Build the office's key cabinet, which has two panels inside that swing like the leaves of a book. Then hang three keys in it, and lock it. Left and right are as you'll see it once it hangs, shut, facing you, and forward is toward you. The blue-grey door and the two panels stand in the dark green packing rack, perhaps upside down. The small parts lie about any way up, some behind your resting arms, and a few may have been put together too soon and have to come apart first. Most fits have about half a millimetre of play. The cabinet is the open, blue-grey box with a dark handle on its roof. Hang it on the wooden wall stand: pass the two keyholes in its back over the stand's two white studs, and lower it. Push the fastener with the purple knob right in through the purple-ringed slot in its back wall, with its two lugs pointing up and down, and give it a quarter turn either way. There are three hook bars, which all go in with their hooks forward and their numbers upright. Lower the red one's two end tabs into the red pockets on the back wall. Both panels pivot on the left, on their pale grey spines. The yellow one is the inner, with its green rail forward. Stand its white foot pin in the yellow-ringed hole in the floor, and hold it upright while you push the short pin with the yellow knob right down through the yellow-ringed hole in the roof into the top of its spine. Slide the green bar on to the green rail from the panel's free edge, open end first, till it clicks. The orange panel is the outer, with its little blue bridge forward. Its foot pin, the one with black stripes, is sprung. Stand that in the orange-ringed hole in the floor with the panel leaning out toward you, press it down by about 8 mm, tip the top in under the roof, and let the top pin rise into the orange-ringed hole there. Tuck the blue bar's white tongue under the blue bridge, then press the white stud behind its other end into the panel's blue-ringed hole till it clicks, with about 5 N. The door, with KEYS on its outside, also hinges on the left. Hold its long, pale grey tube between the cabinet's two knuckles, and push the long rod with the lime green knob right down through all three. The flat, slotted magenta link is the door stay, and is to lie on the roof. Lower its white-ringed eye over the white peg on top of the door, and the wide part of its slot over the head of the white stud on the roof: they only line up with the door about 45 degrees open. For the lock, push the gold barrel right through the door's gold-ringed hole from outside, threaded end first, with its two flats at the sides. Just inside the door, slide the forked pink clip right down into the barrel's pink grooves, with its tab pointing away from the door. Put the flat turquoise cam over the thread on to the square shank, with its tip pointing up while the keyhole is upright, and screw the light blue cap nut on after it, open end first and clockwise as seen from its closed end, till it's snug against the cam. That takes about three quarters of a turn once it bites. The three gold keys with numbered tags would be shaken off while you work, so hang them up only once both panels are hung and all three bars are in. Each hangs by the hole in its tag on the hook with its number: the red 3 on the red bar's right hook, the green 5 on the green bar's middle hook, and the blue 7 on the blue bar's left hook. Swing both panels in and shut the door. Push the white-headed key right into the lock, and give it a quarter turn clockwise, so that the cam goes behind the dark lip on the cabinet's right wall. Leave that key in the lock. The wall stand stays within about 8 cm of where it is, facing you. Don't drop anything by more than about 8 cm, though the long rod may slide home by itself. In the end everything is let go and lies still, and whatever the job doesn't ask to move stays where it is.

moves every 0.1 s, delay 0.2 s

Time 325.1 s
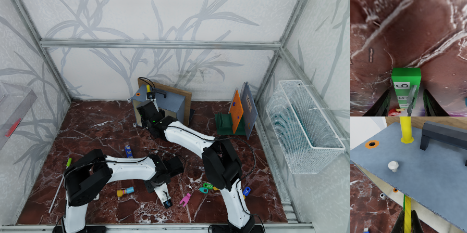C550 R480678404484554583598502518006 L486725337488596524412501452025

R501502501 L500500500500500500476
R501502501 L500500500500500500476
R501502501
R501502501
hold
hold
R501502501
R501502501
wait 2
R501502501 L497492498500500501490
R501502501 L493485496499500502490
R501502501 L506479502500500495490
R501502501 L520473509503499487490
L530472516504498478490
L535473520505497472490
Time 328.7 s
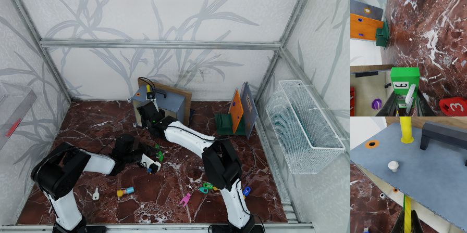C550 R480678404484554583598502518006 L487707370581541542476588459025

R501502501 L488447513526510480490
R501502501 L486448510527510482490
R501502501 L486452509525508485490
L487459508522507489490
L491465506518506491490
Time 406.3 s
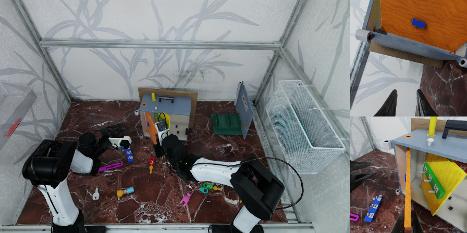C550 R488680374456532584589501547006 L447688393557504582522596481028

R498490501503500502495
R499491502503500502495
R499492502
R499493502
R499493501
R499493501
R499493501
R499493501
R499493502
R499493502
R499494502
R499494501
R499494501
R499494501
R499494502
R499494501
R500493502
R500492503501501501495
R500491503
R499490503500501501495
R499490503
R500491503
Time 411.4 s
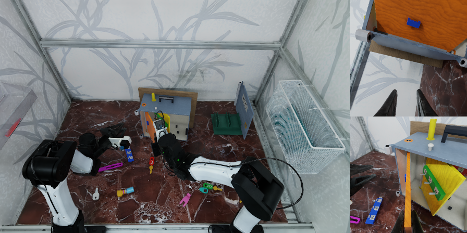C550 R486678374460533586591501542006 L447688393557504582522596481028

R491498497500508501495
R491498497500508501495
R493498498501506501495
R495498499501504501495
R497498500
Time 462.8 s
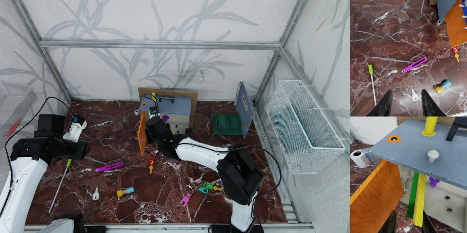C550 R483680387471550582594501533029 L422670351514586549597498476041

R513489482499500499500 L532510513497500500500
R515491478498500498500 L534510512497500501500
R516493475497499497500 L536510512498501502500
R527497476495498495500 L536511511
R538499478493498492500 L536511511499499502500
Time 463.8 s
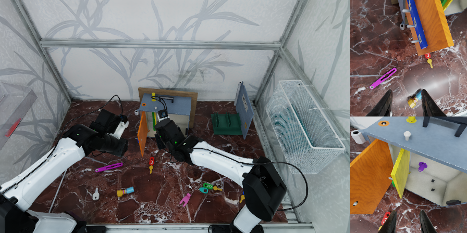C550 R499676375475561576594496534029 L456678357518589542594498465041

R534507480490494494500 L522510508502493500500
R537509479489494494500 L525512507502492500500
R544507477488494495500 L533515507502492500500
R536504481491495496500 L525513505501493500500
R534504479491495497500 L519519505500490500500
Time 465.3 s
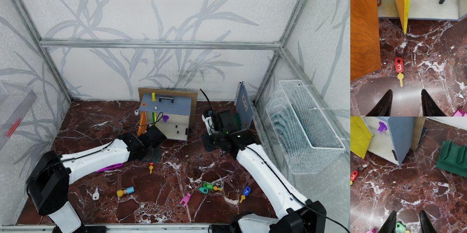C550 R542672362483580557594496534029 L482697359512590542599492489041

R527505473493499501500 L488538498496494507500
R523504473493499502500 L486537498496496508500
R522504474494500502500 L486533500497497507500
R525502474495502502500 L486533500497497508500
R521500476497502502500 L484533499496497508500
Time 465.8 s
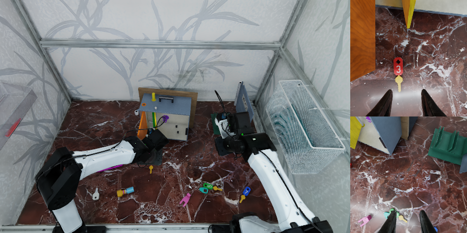C550 R555671356486584552596499528029 L482706360509591541600492495041

R510502480497499503500 L483527498496498508500
R507503483497499503500 L484521497497498507500
R506503485498499503500 L485518496497498507500
R507501486499500502500 L485517495497499507500
R506500487499500502500 L485518495497499507500
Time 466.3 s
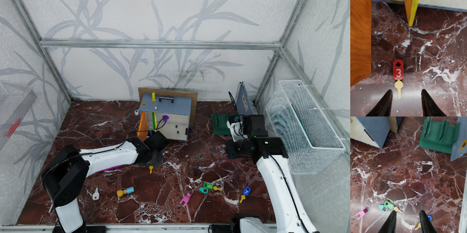C550 R563670351489585552598499522029 L482710361508591540600493496041

R505501488499500502500 L485518495497499507500
R504501488 L486515495497499506500
R504499489500500503500 L490509497498499504500
R503499489 L495503499
R500499490 L497501499
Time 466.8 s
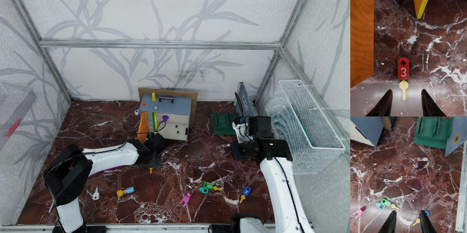C550 R567670349492585552598499517029 L479714360503592538600498497041

R497500492500498502500 L498501498
R495500493500497502500 L499501498
R495500493500497502500 L499501499
R497500493500498502500
R496500494500498502500
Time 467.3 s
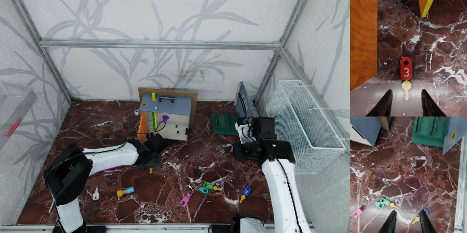C550 R568670348492585552599500516029 L478714360502592538600499497041

R496500495500498502500
R497501496
R498503498
R499503498
R500503499
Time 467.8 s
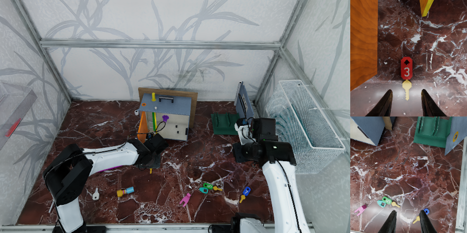C550 R567669347489585552598501518029 L478714360502593538600499497041

R501502499
R501502500
hold
hold
hold
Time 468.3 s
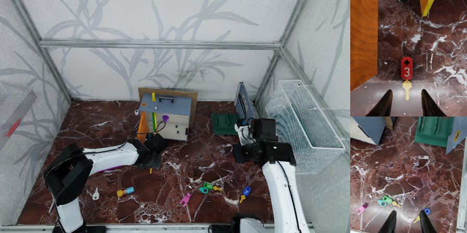C550 R567669347489585551598502518029 L478714360502593538600499497041

hold
L500506502
L499512505
L500517507
L501517508
L504513508
L505507508502501498500
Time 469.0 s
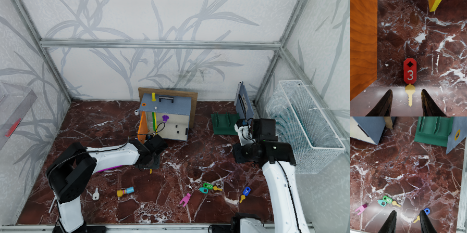C550 R567670347489585551598502518029 L476719361499593536600501498041

L506505507502502497500
L506505506502501498500
L505507506
L505508506
L504507506
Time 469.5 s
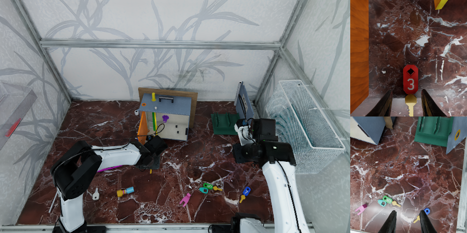C550 R567670347489585551598502518029 L477723363500593537600501497041

L504503505
L504500504
L504499502
L503499502
L502499501
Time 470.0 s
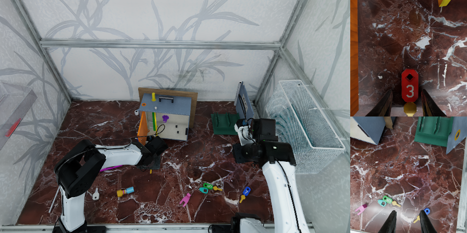C550 R567670347489585551598502518029 L477725364500593537600501497041

hold
hold
L501500500499501499460
L501499500499500499460
L501499500499500499481
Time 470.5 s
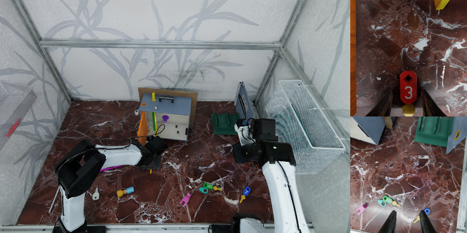C550 R567670347489585551598502518029 L478725364501592538600500497020

L501499499500500499480
L501499499500500499480
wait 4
L498493497499500501490
L496487495498500502490
L504479497501503501490
L512472501505506499490
L525471506512511498490
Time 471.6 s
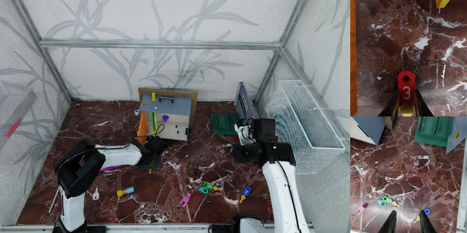C550 R567670347489585551598502518029 L476724363500593536600501497021

L533472509517515498490
L538473515522516498490
L536475521525515499490
L531474529527512498490
L530473535529509498490
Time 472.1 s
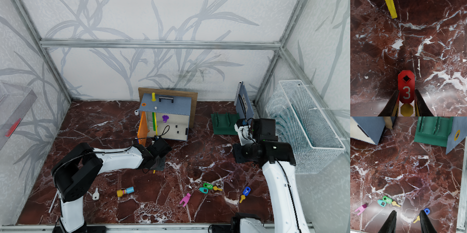C550 R567670347489585551598501518029 L487719363510588547598500480021

L529472539531507497490
L529473540531505496490
L525475541531503497490
L521475542530501496490
L520471542531499495490
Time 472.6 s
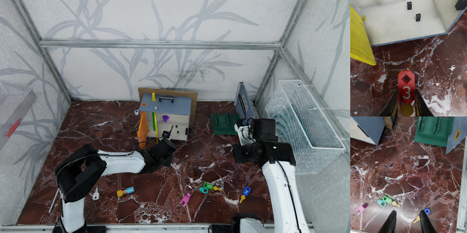C550 R567670347489585551598501518029 L497712374520569570595503469021

L519468540531498494490
L518467538531497493490
L516465536531496492490
L513462535531495491490
L511458535531494490490
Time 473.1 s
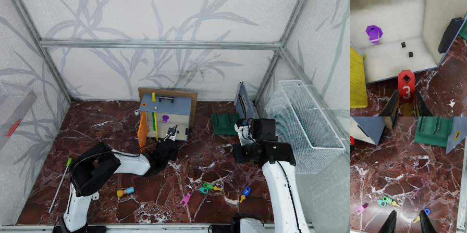C550 R567670347489585551598501518029 L504707385525544586595508469021

L510453534532494488490
L509450532532493487490
L505452528532493486490
L502455524531493486490
L497460521530493486490
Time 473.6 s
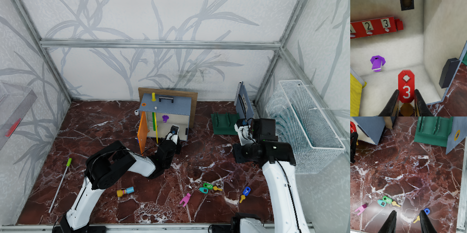C550 R567670347489585551598501518029 L508700395524514596596510474021

L494463518529493487490
L491469517526493488490
L490474516523493489490
L491480515517494492490
L492484514512496494490
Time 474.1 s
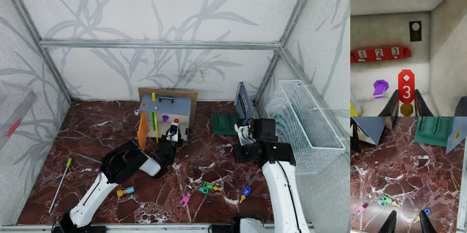C550 R567670347489585551598501518029 L507695403519484597598506482021

L494487511507497496490
L497490509505498496490
L499493509504499497490
L501494509504499497490
L501496510504499498490
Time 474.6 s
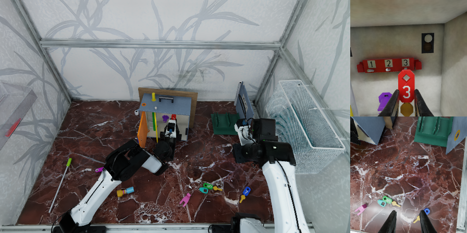C550 R567670347489585551598501518029 L505691407514476596599503486021

L501496510503499498490
L501497507
L502498505
L503500503
L503500503
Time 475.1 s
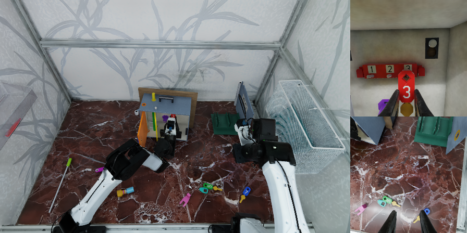C550 R567670347489585551598501518029 L504690409512474596599501488021

L503500503
L503500502
L502501502
hold
hold
hold
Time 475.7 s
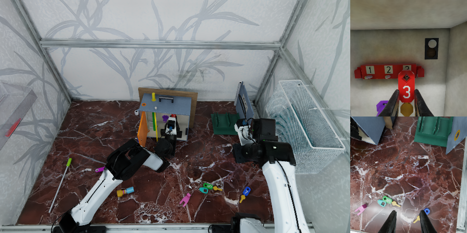C550 R567670347489585551598501518029 L505690410512473596599501488021

L500498500
L500498500
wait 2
L500499502
L500499504499500499490
L500500504
L500502503
L501503501
L501503501
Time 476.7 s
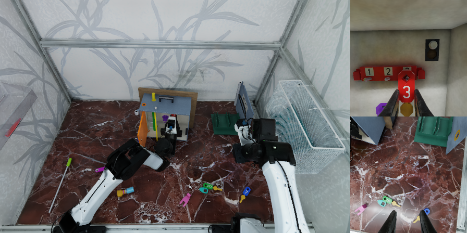C550 R567670347489585551598501518029 L505690411512472595599501488021

L501503501
L501502500
hold
hold
hold
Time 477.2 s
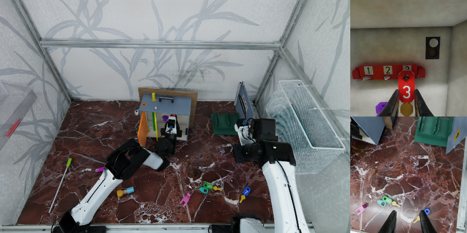C550 R567670347489585551598501518029 L505691411512474596599501488021

hold
hold
L501500502
L501501505499500499490
L501501506
L501503508
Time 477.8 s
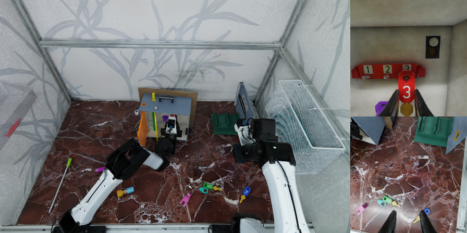C550 R567670347489585551598501518029 L505691412512474596599500488021

L500505509
L500500500
L500500500
hold
hold
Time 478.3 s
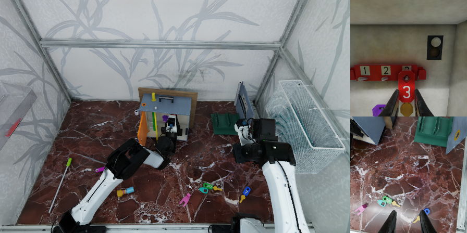C550 R567670347489585551598501518029 L505691413512474596599499488021

L501503498
L502505497498500501490
L503508496496501502490
L503511495495501503490
L502510496496500503490
L500510498495500503490
L498512500495499504490
L498512500495499504490
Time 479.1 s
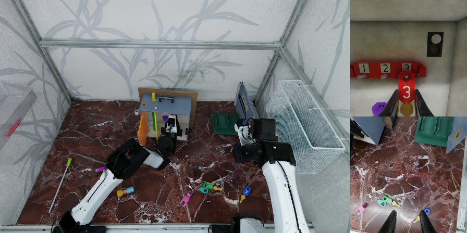C550 R567670347489585551598501518029 L505692414512476596599499487021

L498512501495499504490
L500512501495499504490
L500511501495499504490
L500510502495499504490
L500509503496499503490
L500508503496499503490
L500509503496499503490
L500508503496499503490
L500508503496499504490
L500509503496499504490
L500508503496499504490
L500507503497499503490
L500507502497499503490
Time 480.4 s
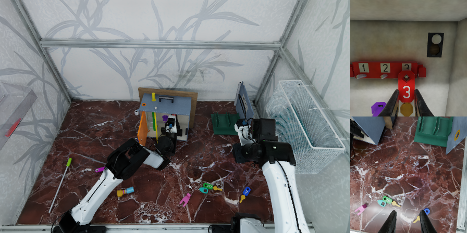C550 R567670347489585551598501518029 L506692414512476596599498487021

L500507501497499502490
L500506500
L500506500
L500506499
L500505499
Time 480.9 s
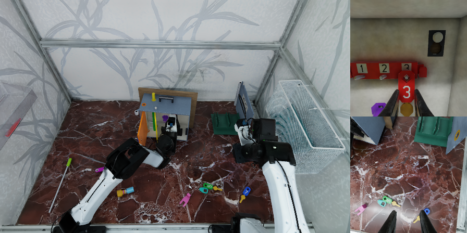C550 R567670347489585551598501518029 L506692415512478597599500488021

L500505499
L500500500500500500490
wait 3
L500498500501500499490
L501496500
L501496500
L501496500
L500496500
L500496501
L500497501
L500496500
L500496500
L500497500
L500497500
L500497500
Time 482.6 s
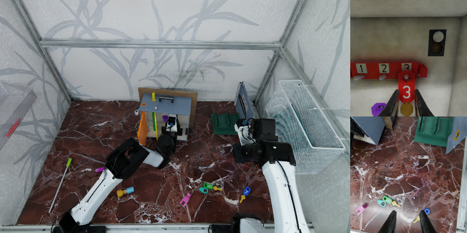C550 R567670347489585551598501518029 L506692415512479597599500488021

L500497500
L500498500
L500497500
L500498499
L500498499
L500498499
L499497500
L499498500
L500498500
L500498499
L500498499
L500498500
L499498500
L500498500
L500498499
L500498500501501499514
L499498500501500499509
L500498500501500499507
L500498499
L500498500
L500498500
L500498500
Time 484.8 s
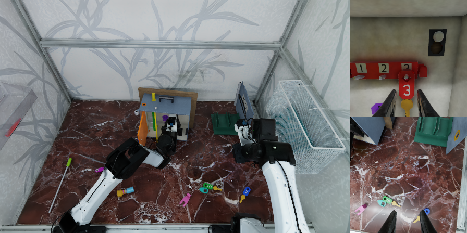C550 R567670347489585551598501518029 L506692415512479597599500488029

hold
hold
hold
hold
hold
hold
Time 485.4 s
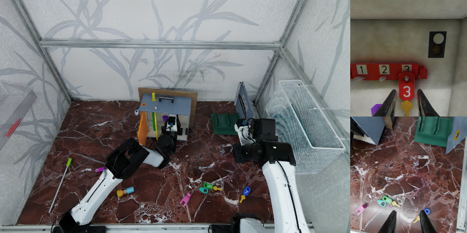C550 R567670347489585551598501518029 L506692415511478597599499488029

L500499493501501500500
L500497487502501499500
L498499479501500499500
L495501473
L497502464496497498500
L497496458494496496500
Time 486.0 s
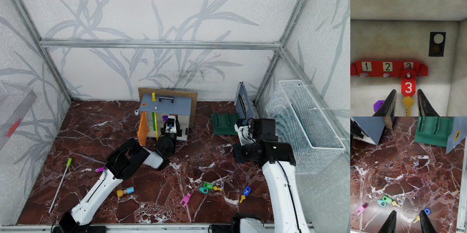C550 R567670347489585551598501518029 L505695411512478597599499488029

L496484469497496495500
L490479469497495494500
L483482468496493494500
L477490466493492496500
L474491465493492497500
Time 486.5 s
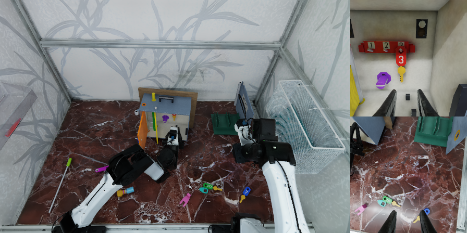C550 R567670347489585551598501518029 L505699397510486599599498490029

L475491462494493498500
L474493465494493498500
L472493472495493499500
L471493478496493500500
L472493483496493500500
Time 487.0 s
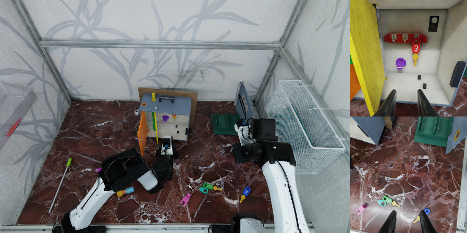C550 R567670347489585551598501518029 L497700383503495600600497497029

L476493486497494501500
L482493490498496500500
L486493496498497501500
L489493500
L490493504
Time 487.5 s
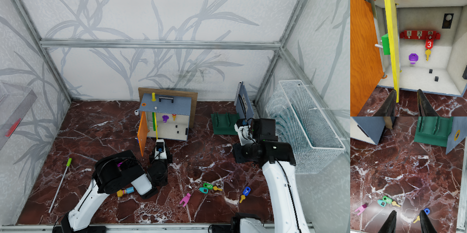C550 R567670347489585551598501518029 L489700379497499600600498503029

L490493505
L489494507499498501500
L489494507
L493493505
L495493503
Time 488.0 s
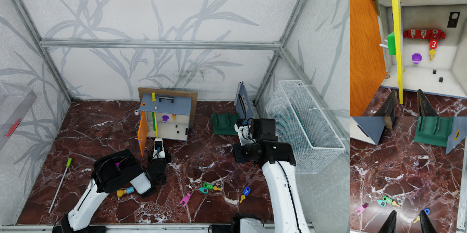C550 R567670347489585551598501518029 L487700381494500600600499506029

L497492501
L498492501
L498492501
L498492500
L498492500
L498495500
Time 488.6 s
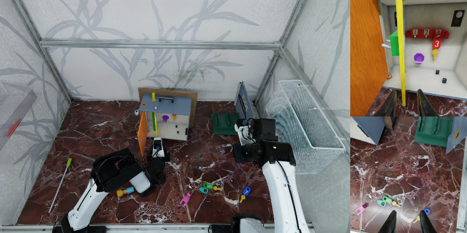C550 R567670347489585551598501518029 L487700381494500600600499506029

hold
L499503499
L499503499
hold
hold
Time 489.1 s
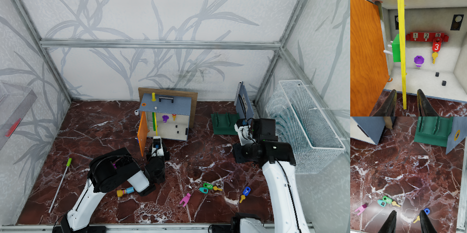C550 R567670347489585551598501518029 L486699381495500600600499505029

hold
L499500506
L497500512
L496500521
L498499528
L511499525
L521502519
